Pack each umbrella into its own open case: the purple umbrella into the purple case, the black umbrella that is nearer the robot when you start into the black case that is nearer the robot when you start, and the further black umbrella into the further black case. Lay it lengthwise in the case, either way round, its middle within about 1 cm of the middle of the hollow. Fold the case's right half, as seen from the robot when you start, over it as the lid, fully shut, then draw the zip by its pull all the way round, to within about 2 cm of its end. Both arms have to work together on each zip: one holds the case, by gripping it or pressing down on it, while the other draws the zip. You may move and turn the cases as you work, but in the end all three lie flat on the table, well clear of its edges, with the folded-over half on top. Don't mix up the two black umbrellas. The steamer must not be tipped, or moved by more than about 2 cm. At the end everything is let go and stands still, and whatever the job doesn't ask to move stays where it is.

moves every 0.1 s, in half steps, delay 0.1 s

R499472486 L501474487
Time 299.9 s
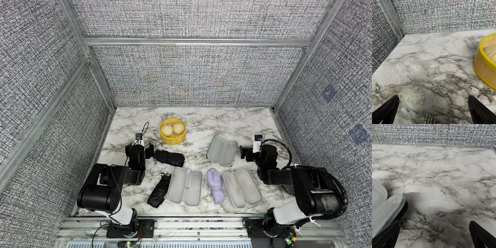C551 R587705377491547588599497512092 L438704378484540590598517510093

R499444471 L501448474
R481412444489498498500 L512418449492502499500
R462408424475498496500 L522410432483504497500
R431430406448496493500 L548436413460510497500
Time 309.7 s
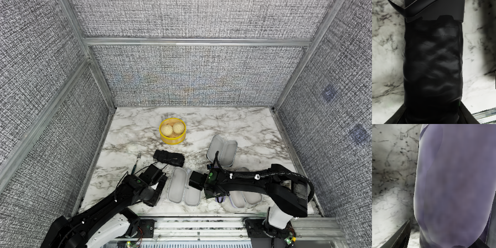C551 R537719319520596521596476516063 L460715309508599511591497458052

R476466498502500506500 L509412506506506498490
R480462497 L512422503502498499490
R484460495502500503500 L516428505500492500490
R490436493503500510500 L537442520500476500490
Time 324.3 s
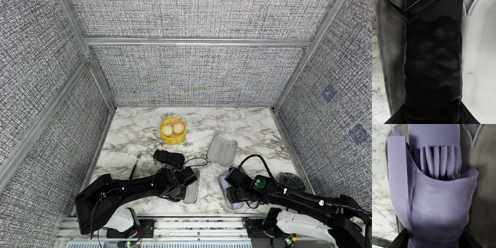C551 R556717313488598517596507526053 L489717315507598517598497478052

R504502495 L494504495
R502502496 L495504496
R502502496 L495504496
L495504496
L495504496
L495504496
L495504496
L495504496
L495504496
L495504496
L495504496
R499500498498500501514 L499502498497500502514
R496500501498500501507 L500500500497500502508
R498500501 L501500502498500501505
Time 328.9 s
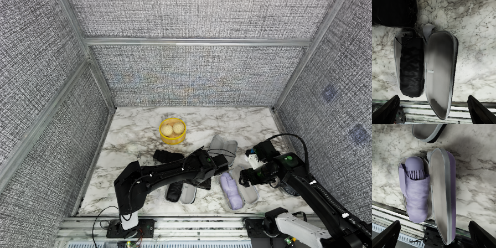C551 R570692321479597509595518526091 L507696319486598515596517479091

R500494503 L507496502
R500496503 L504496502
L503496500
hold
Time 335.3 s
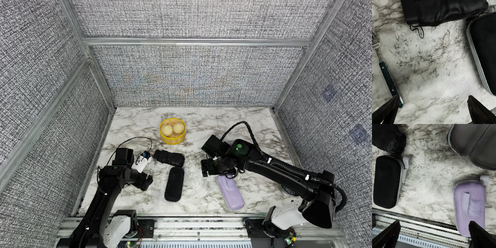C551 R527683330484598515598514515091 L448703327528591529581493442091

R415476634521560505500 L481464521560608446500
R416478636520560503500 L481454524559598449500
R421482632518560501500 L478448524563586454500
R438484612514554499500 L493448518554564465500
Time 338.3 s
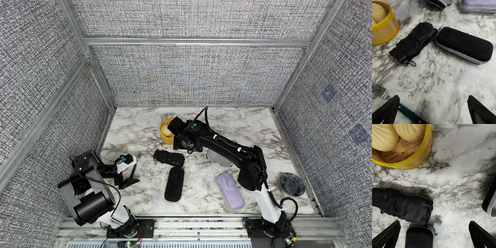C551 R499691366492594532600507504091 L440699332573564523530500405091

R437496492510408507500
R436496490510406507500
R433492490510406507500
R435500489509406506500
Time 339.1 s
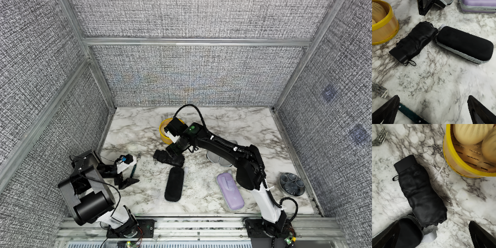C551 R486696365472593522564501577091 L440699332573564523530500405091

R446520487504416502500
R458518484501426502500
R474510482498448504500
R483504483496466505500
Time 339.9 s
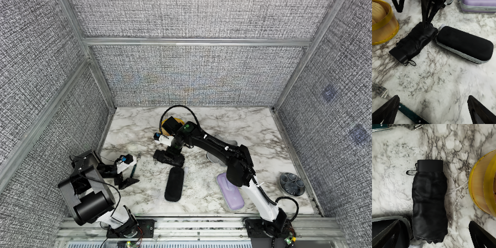C551 R478700364466593512524496597091 L440699332573564523530500405091

R488502491495494506500
R491502494495496504500
R496504498
R497502500
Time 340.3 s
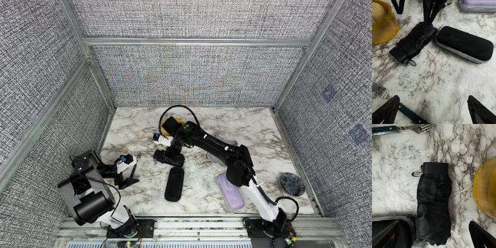C551 R477700363464593509521499598091 L440699332573564523530500405091

hold
hold
hold
R485524506503500500486
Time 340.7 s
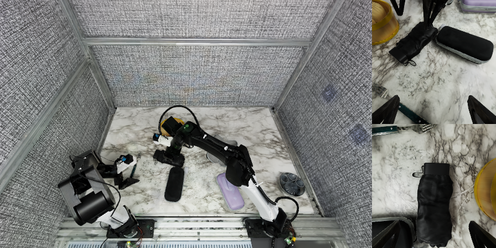C551 R477701363464593508521500598091 L440699332573564523530500405091

R473544510503500500486
R472546509503500500492
R479552505
R488542504
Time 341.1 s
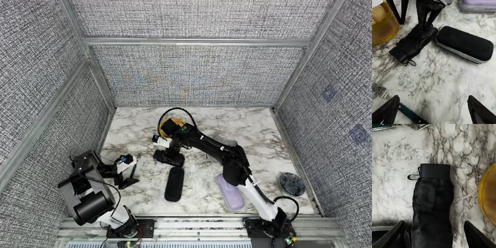C551 R475707364465593507521500598078 L440699332573564523530500405091

R488538501
R492538499
R492524499
R492518499
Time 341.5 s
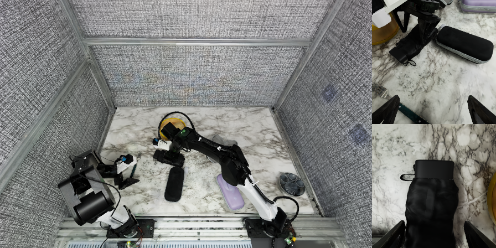C551 R475713365465593507521500598078 L440699332573564523530500405091

R492518499
R495520496
R495520496
R498524494
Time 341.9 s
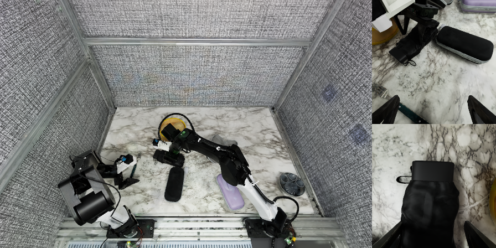C551 R474716365463593508521500598078 L440699332573564523530500405091

R496522495
R498518494
R496512495
R498512494
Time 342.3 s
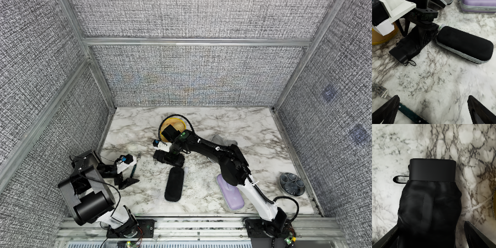C551 R474717365463593509521499598078 L440699332573564523530500405091

R500512493
R500512493
R500512493
R500510493
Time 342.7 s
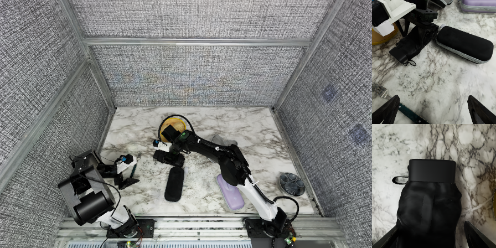C551 R474718365463592509521499598078 L440699332573564523530500405091

R499504496
R500504497
hold
R501496504
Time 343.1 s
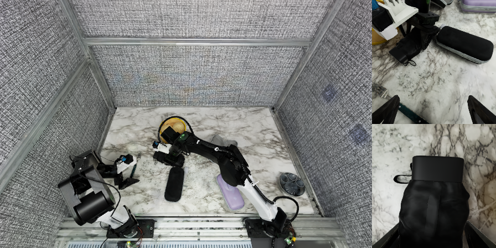C551 R474719364464593508521499598078 L440699332573564523530500405091

R500496503
hold
hold
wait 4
R500496500500500500460
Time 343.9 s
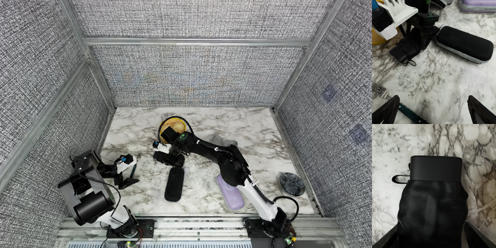C551 R474719364464593509521499598078 L440699332573564523530500405091

R500496500500500500460
R501496502500500500478
R500496503500500500487
R500496503500500500487
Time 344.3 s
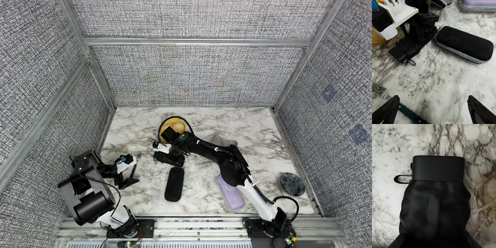C551 R474719364464593509521499598052 L440699332573564523530500405091

R500496503500500500487
R498472504502500503490
R495448504504500505490
R495408504507500510490
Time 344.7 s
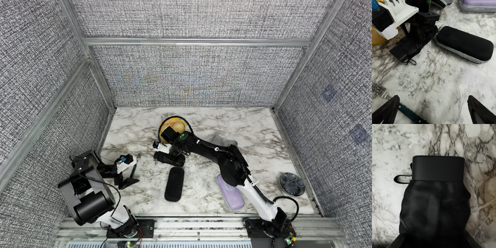C551 R475719364465593508521500598052 L440699332573564523530500405091

R494370505508500514490
R503364508509508516490
R514356512512516516490
R529378516511530515490
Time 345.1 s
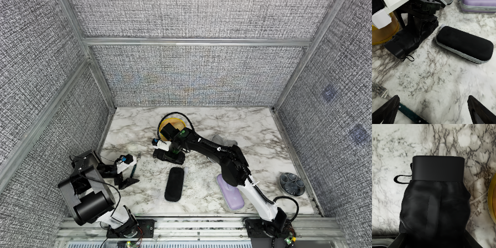C551 R475711364465593509522499597052 L440699332573564523530500405091

R542408524508542511490
R556444529503552508490
R559466536503558508490
R557468540506560508490
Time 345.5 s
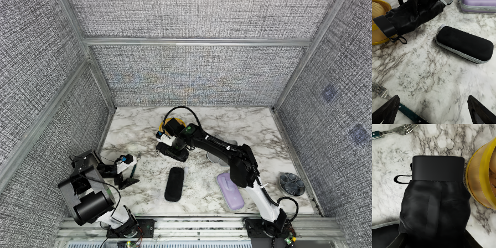C551 R481702365466593516540499592052 L440699332573564523530500405091

R554458543507560510490
R548444545511560512490
R549440543512560513490
R554444543511560512490
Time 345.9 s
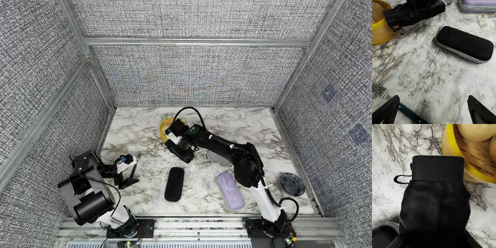C551 R490704369474594523563499577052 L440699332573564523530500405091

R557450540511562512490
R560454541512562509490
R563458538510562507490
R563456538510562507490
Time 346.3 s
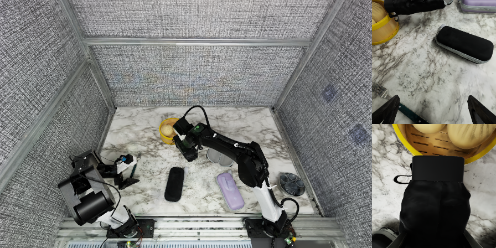C551 R498702373481594530582499557052 L440699332573564523530500405091

R568458535509562506490
R571458532508562504490
R573460528508562504490
R573458528510562503490
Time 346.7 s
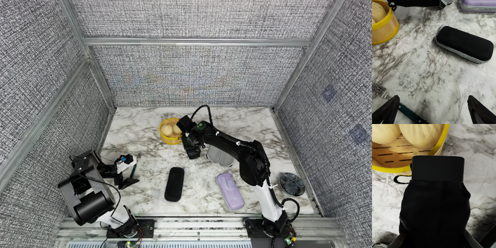C551 R506702378490594534595499532052 L440699332573564523530500405091

R572456531510562503490
R572456531510562503490
R568454532510560503490
R553460528511546502490
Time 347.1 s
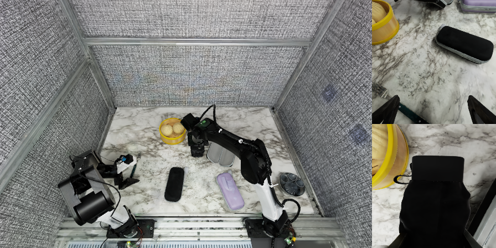C551 R515702381500594534600499504052 L440699332573564523530500405091

R547468523509540498490
R543480518508534497490
R540482518505532496490
R541490519504530495490
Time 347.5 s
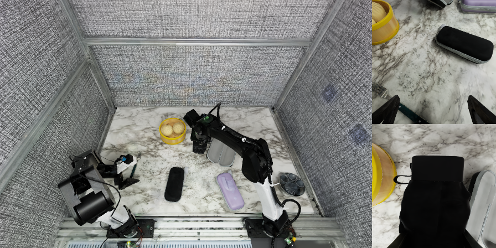C551 R520698383504593535599501485052 L440699332573564523530500405091

R535494517505524494490
R535494514505522494490
R534494512505520494490
R533494515504522495490
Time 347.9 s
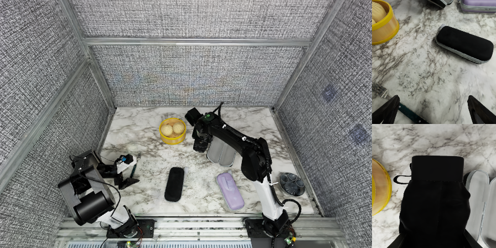C551 R523698385508593535597501475052 L440699332573564523530500405091

R535494517505522494490
R529492516505516494490
R524492509504510492490
R519492509505506494490
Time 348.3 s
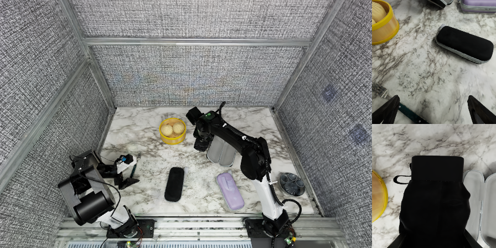C551 R525698386510594534595501468052 L440699332573564523530500405091

R517492510505506494490
R517492510505504494490
R519492509505504494490
R516492508505504494490
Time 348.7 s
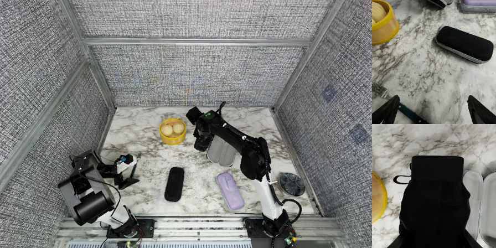C551 R526698386512593534594500467051 L440699332573564523530500405091

R512494506504502495490
R507496502
hold
hold
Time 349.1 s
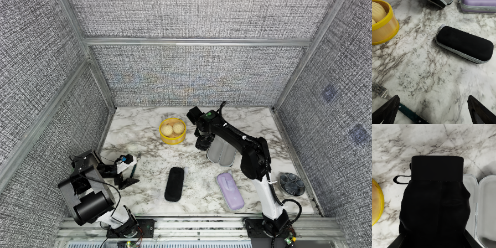C551 R528697387514593535594499465051 L440699332573564523530500405091

hold
hold
R519500489
R539500479
R565500467
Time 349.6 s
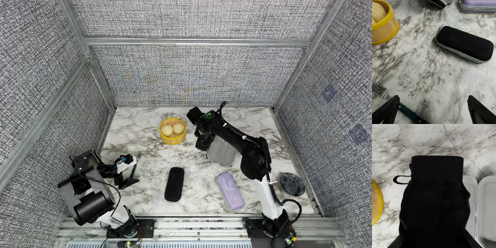C551 R530700385516593533594497465051 L440699332573564523530500405091

R577484466504500505490
R562470477510500510490
R549482482511498512490
R540506483510496510490
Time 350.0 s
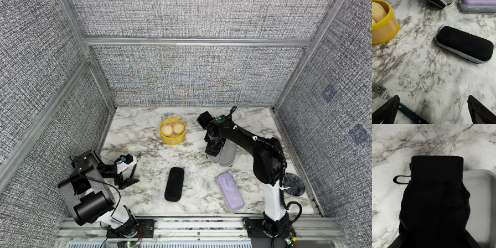C551 R543700380519593531592494462051 L440699332573564523530500405091

R519542489506494508490
R500558497505494506490
R486544505506494508490
R475538511506494508490
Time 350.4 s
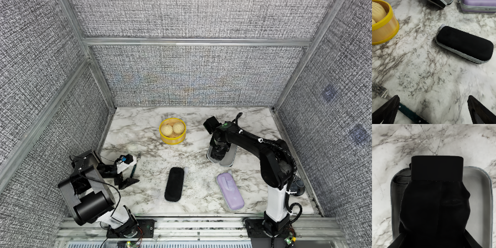C551 R548706377519593532592495462051 L440699332573564523530500405091

R474542509503494508490
R478546504501494504490
R480550500497494502490
R479546495497496502490
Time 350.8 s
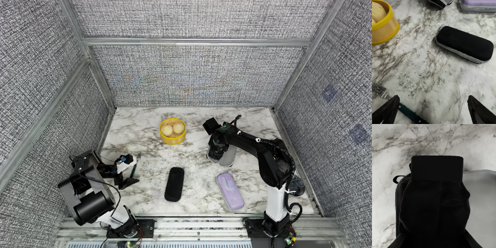C551 R547709379516592536592498462051 L440699332573564523530500405091

R478540497497496502490
R476534495498496504490
R479532495497496502490
R479532495
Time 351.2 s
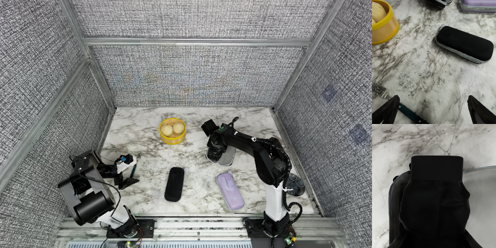C551 R545713380516592536593498463051 L440699332573564523530500405091

R479532495
R478528497
R480520497
R485516496
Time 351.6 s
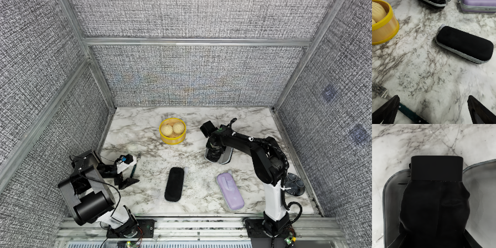C551 R544716380517592535593497463051 L440699332573564523530500405091

R485516496
R485514496
R486514495
R491512494
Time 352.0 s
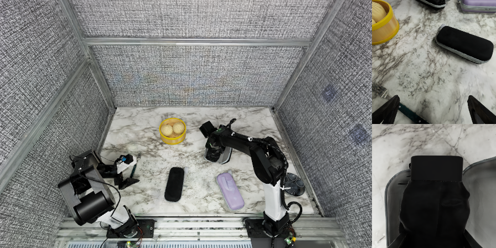C551 R543716380516592536593498463051 L440699332573564523530500405091

R494510495
R495510494
R498508494
R502502493
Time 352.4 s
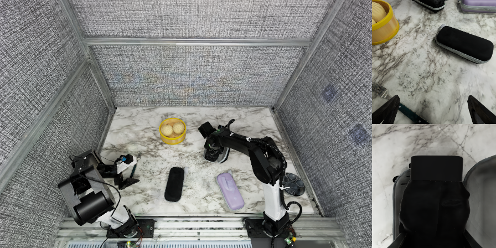C551 R541718381514592537593500464051 L440699332573564523530500405091

R505500494
R506500495
R508500497
R506500495
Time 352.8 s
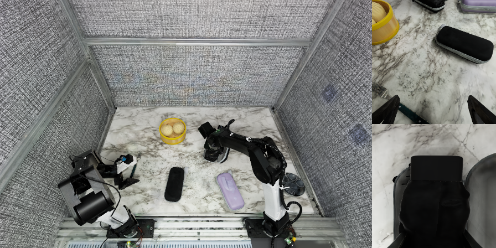C551 R541718380514592536593500464051 L440699332573564523530500405091

R505500496
R504500495
R505500496
R505498496
R505498496
R502500496
R503500498
R503498498
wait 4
R500498500500500500514
R500498500500500500509
R500498500500500500506
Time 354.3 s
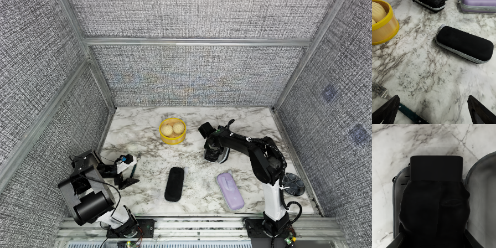C551 R541718380514593535593499464057 L440699332573564523530500405091

hold
R498480504
R495460504
R492422503497500510500
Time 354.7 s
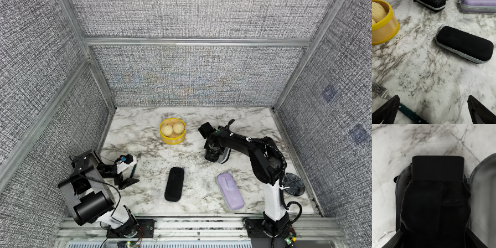C551 R542718379515593534593498464060 L440699332573564523530500405091

R485386506494498519500
R478354507489498535500
R477342502483496547500
R500376483480494544500
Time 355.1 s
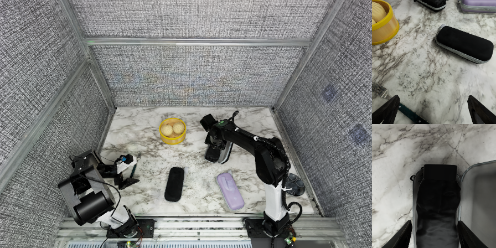C551 R541703380508595530593504464060 L440699332573564523530500405091

R524416462479492535500
R552464442484492522532
R568492440491492514532
R548502460497492510518
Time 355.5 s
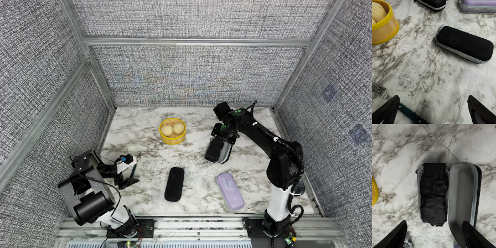C551 R550691373494598519591514462090 L440699332573564523530500405091

R514494492504492509500
R486488518510492510500
R480492520509494508500
R481492519509494508500
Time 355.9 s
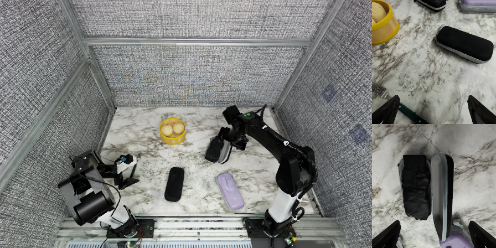C551 R554691369493598517591513462091 L440699332573564523530500405091

R481492519508494507500
R485492516508496507500
R489494513506498505500
R492494509
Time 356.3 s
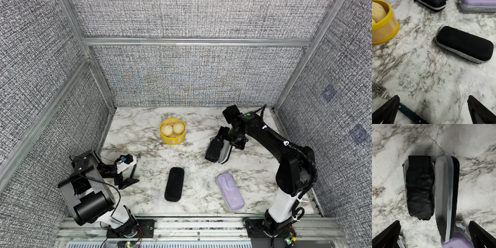C551 R552690371490598519592517464091 L440699332573564523530500405091

R496496505
R498496501
hold
hold
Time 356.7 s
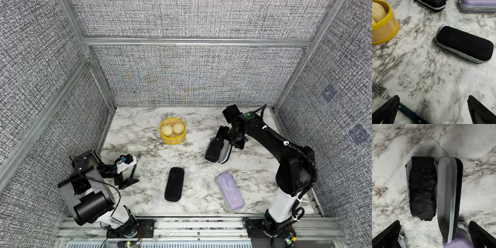C551 R552690371489597520592518464091 L440699332573564523530500405091

R498526501
R498556501
R497584500
R497596500
R490564507
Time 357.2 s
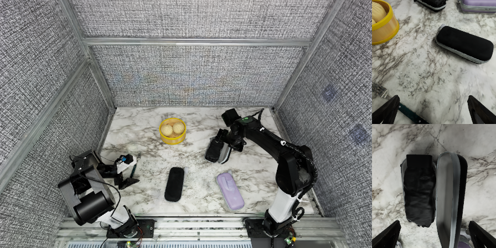C551 R552699370489597519592517465091 L440699332573564523530500405091

R485538513
R471508521
R461494521
R449482528495504496500
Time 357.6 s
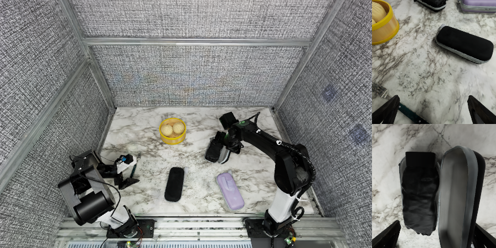C551 R549701372488597522592519467091 L440699332573564523530500405091

R443480527495506496500
R441500524492506493500
R447522519491508492500
R470534510488508491500
